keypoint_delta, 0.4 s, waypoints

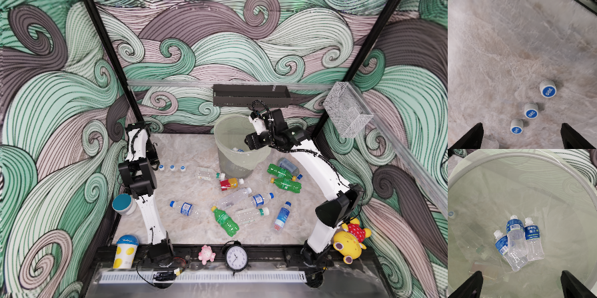R 146 593 562, -34 70 63, 87 -1 49, 75. L -347 788 553, 1 100 -3, -45 3 89, 76. Camera 913, 2 77 64, 100 -2 0

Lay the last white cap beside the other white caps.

R524466458479461520485463528 L500492497500500508501501499
